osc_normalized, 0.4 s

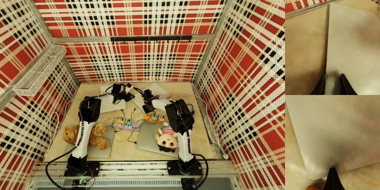R 419 -108 29, 37 8 -92, 44 -89 10, 0. L 563 29 25, 42 -72 -55, -76 -62 22, 25. Camera -130 -71 870, 64 1 -77, -1 -100 -2

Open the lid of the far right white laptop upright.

[-0.046, 0.001, -0.080, -0.010, 0.049, 0.012, 1.00, -0.027, -0.062, 0.080, -0.013, -0.016, -0.038, 0.51]
